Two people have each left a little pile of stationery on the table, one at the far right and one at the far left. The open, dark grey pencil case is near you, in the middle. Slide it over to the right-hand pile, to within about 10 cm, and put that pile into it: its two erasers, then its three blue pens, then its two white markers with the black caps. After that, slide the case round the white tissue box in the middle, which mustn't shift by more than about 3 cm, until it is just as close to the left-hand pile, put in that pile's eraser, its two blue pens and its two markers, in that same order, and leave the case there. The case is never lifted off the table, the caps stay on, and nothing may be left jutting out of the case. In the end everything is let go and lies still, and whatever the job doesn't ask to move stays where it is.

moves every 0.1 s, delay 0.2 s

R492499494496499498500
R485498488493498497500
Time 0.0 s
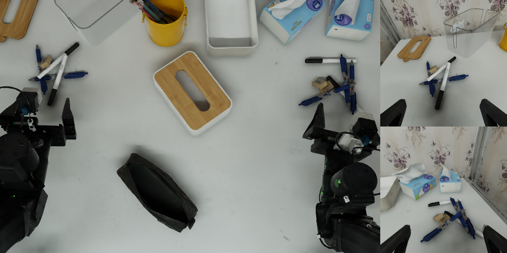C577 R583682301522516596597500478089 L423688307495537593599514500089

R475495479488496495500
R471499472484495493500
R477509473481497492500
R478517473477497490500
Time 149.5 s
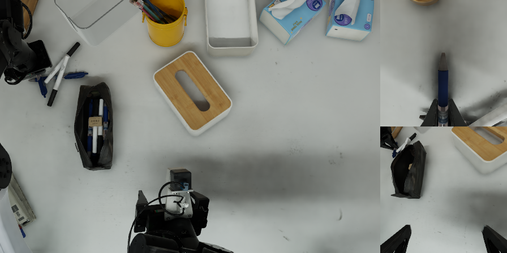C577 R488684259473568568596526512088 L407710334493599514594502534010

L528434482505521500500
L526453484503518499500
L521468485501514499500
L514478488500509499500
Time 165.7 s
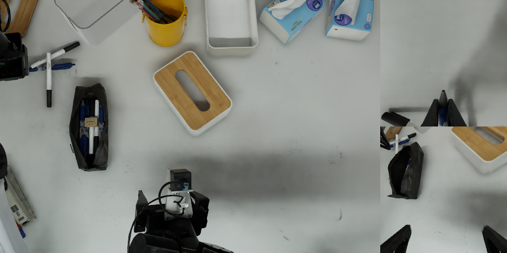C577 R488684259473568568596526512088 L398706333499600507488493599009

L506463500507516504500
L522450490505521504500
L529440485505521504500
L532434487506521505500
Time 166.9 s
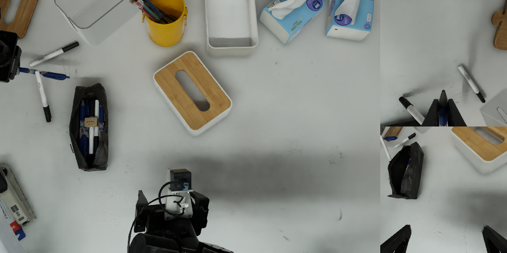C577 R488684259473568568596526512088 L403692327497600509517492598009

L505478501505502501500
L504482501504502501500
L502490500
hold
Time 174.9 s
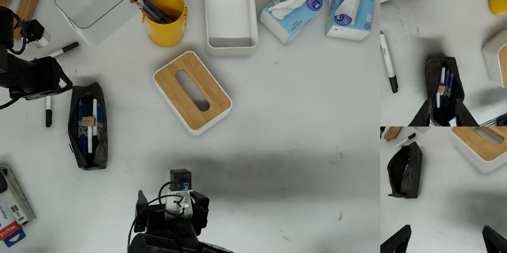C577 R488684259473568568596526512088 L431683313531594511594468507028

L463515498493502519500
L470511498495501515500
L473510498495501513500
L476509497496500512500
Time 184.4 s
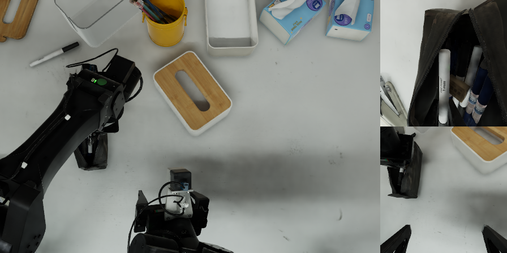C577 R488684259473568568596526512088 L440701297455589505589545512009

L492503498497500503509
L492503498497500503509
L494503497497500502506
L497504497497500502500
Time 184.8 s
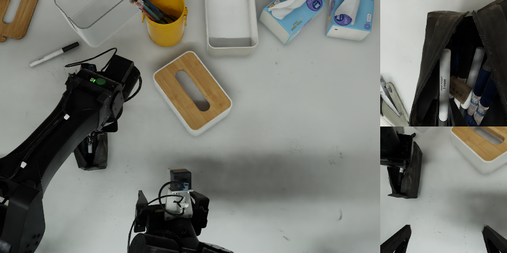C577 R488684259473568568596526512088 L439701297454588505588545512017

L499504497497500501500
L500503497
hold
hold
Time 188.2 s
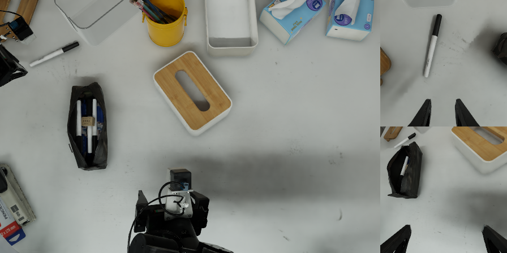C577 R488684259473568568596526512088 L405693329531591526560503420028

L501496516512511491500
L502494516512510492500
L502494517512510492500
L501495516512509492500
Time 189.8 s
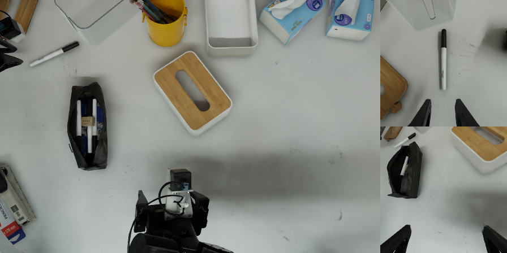C577 R488684259473568568596526512088 L402695336547582533543511410028

L501499501
hold
hold
hold
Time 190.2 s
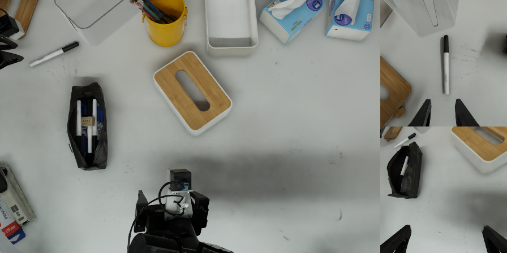C577 R488684259473568568596526512088 L402694338549580535543513410028

L500501498
L500501498
hold
hold
hold
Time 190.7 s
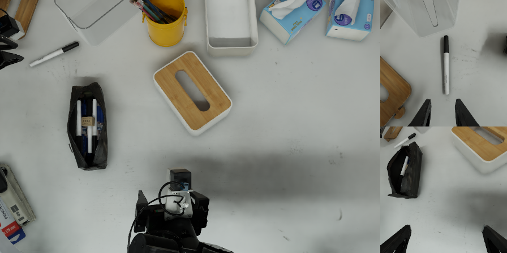C577 R488684259473568568596526512088 L402694338550580535543512410028

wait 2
L504506502497499500500
L509513505493499499500
L516524511492500499500
L522535515491499499500
L523533510491500499500
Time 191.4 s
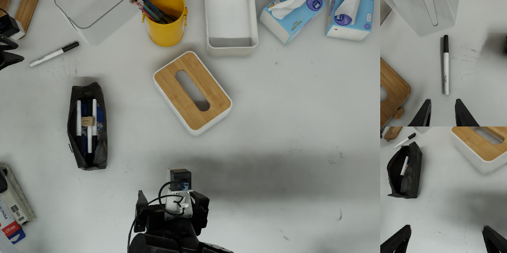C577 R488684259473568568596526512088 L402696339550580534543511411028

L522529510493499500500
L516523513497498501500
L511521512498498501500
L508524509498498501500
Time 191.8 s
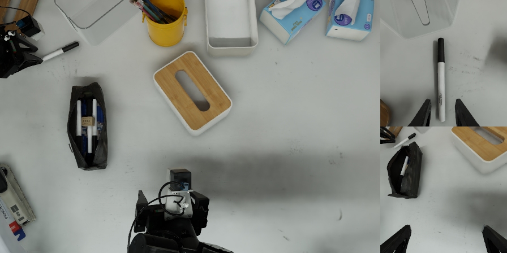C577 R488684259473568568596526512088 L410705341552581526542502409028

L505525505496499501500
L503524502496499501500
L502518501496499502500
L502511502498499502500
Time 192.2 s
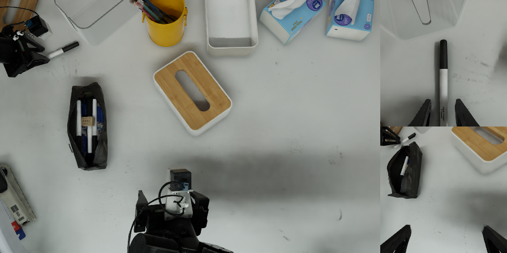C577 R488684259473568568596526512088 L412710342552581526543501410028

L502507502
L503507502
L503507501
L503507500
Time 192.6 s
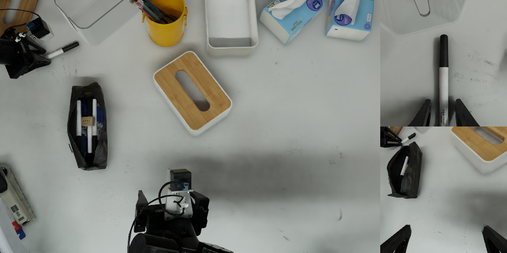C577 R488684259473568568596526512088 L411711343552582526543501410028

L503507500498500501479
L502506500498500501479
L501506499498500500490
L500505499
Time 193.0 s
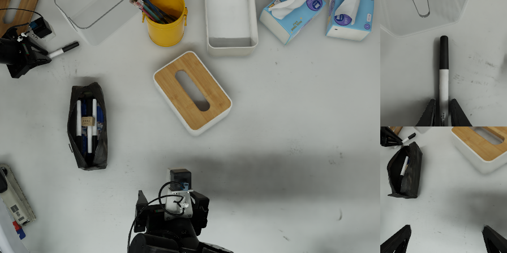C577 R488684259473568568596526512088 L412712343551582526543501410009

L500505499
L500505498
L500495498499500500500
L500484498500500500500
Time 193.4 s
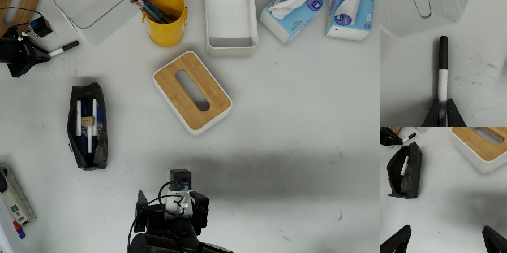C577 R488684259473568568596526512088 L412712344551582526543501410009

L503465493501496500500
L507446489502492501500
L513435481503486501500
L517423482506482502500
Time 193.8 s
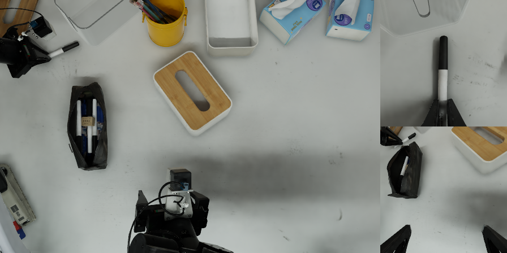C577 R488684259473568568596526512088 L413711340550583523546496411009

L515423488509481502500
L511431495511481501500
L505449499510484501500
L502462500508487500500
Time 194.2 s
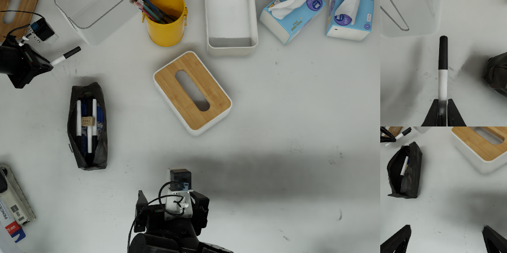C577 R488684259473568568596526512088 L419696331545585528560495420009

L500469504508492500500
L499471506508495501500
L499470506509498501500
L499469506509499501500
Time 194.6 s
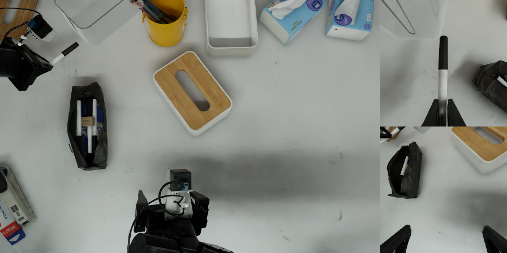C577 R488684259473568568596526512088 L420694330542585532568494426009

L499469505510500501500
L499469505510500501500
L500472505509500501500
L500478504507500500500
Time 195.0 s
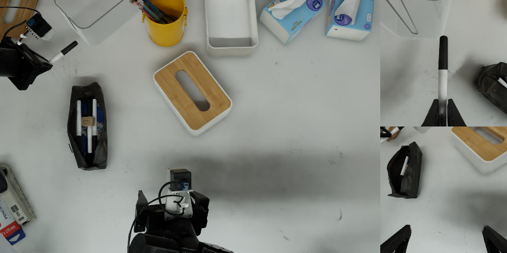C577 R488684259473568568596526512088 L420692330541585534568496427009

L500489502504500500500
hold
L501503499
L501502499
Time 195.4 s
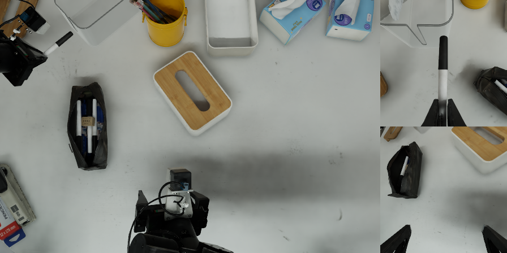C577 R488684259473568568596526512088 L420686331540583540568502427009

hold
hold
hold
L504500494498497498500
L507500489497493497500
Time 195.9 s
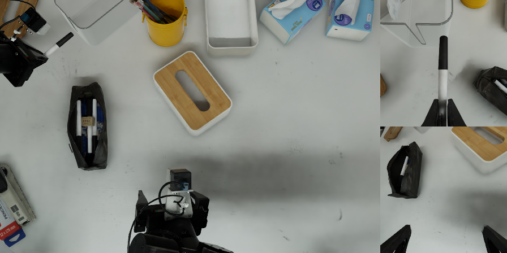C577 R488684259473568568596526512088 L420686331540583539568501427009

L514498478495486495500
L519493474495481494500
L521490472495477493500
L519490475496475493500
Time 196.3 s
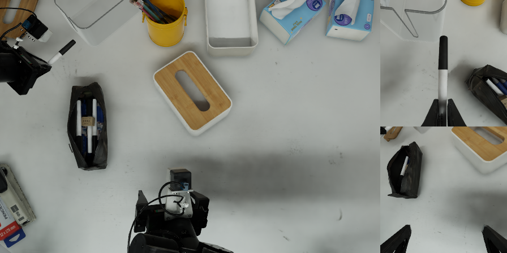C577 R488684259473568568596526512088 L424688323541583537575492434009

L516494476495473493500
L515497476494472493500
L515497476494472493500
L514497476495471493500
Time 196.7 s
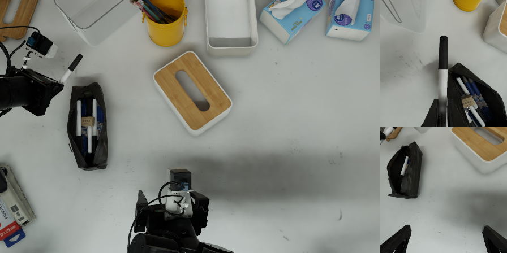C577 R488684259473568568596526512088 L432686312540582541586481453009

L513496475495471493500
L513496476495470493500
L513497477495470492500
L512499477495471492500
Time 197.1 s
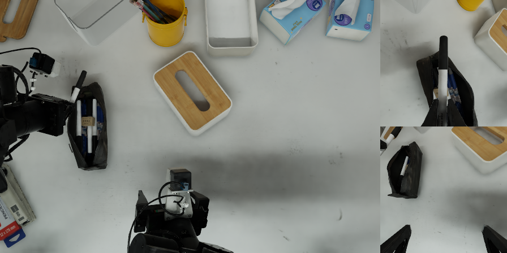C577 R488684259473568568596526512088 L439684301537582544593470477009

L508510481496474493500
L505519486496477495500
L500527496498483498500
L497526505500488500500
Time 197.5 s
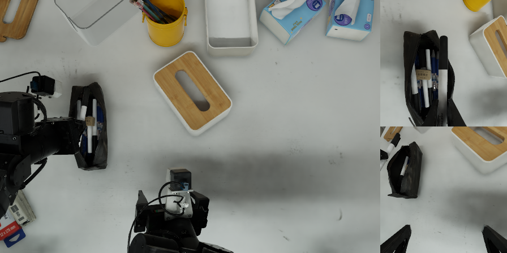C577 R488684259473568568596526512088 L444687291535582546592461500009

L494521511503492502500
L495515513503495503500
L497515511503496504500
L498514510502497504500
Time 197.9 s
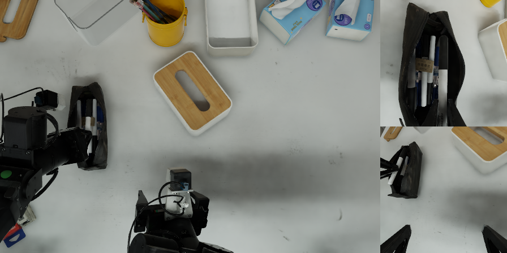C577 R488684259473568568596526512088 L445694290533581547590458508009

L499514508501498504500
L498513507501498504500
L499512507501498504500
L500512506501498504500
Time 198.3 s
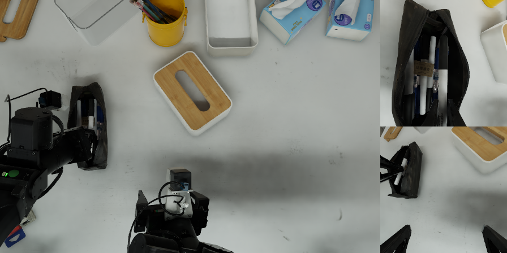C577 R488684259473568568596526512088 L446696291533581549590458508009

L501512506500497504500
L499510506500497504500
L497508505500497504500
L495508505500498504500
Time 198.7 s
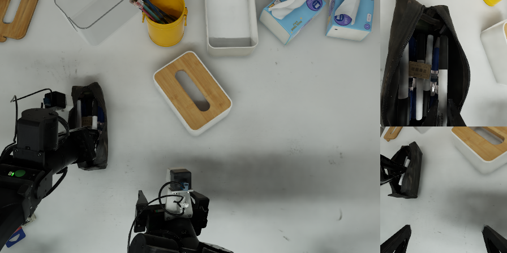C577 R488684259473568568596526512088 L448698291533581549590458508009

L495508504500498504500
L495508503500498504500
L495508503499498504510
L496507502499498504510
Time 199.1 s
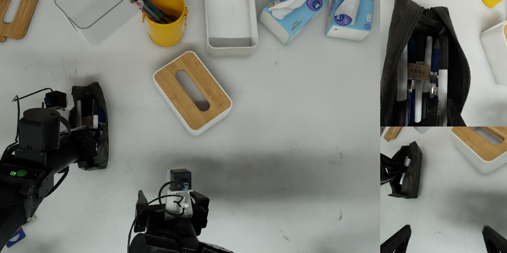C577 R488684259473568568596526512088 L448698292533580550590458508009

L497504502500499503507
L498501502
L498500501
hold
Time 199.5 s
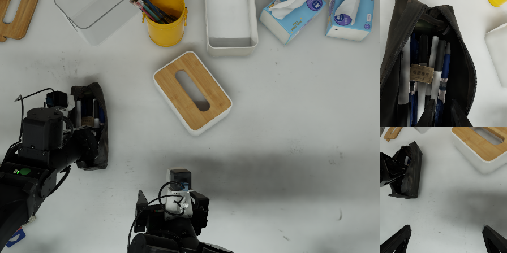C577 R488684259473568568596526512088 L447699292530581550591460509018

hold
hold
hold
hold
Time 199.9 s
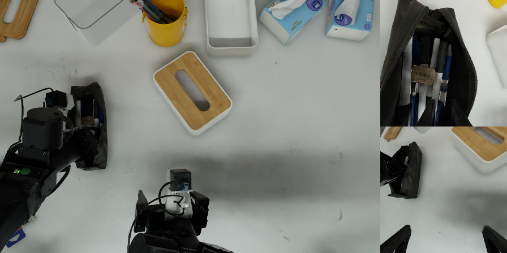C577 R488684259473568568596526512088 L447700292529581550592461510018

L498488496
L495476493
L489455485
L484438479
L479439471502501499540
L478452463499502499540
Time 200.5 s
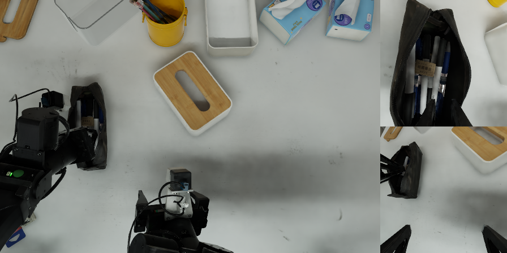C577 R488684259473568568596526512088 L444690290528582551592462510018

L484474463496503499540
L491485468495504499532
L499491480497504498522
L502491489499504498507
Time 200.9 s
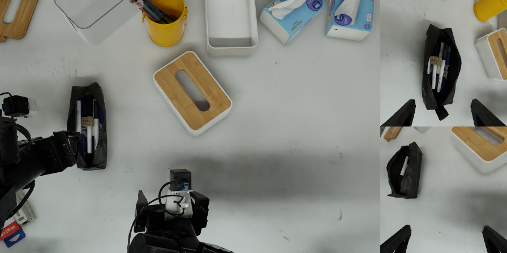C577 R488684259473568568596526512088 L437678282526582551592463512082

L503490496501503497500
L503489499503502497500
L503488501503502497500
L503489501503502498500
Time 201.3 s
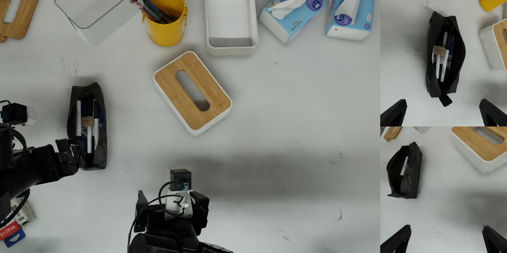C577 R488684259473568568596526512088 L436679279527584548592464512088

L502489502503501498500
L502493501503501499500
L501497500
hold
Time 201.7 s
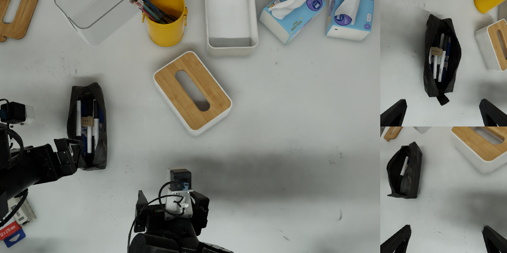C577 R488684259473568568596526512088 L437676279529582549592462509088

hold
hold
hold
hold
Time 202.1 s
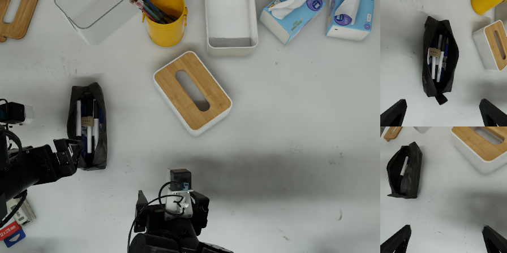C577 R488684259473568568596526512088 L437676279530581550592461509088

hold
hold
hold
hold
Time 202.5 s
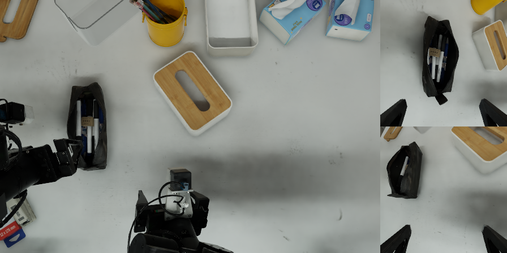C577 R488684259473568568596526512088 L437676279530581550592461509088

hold
hold
hold
hold
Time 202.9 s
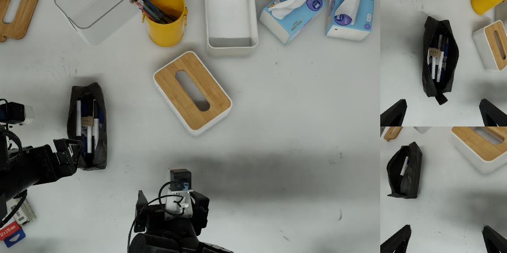C577 R488684259473568568596526512088 L437675279530581550592461509088

hold
hold
hold
hold
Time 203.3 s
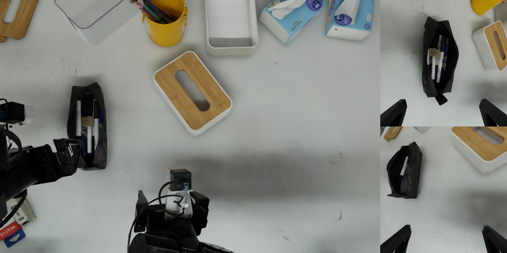C577 R488684259473568568596526512088 L437675279530581550592461509088

done
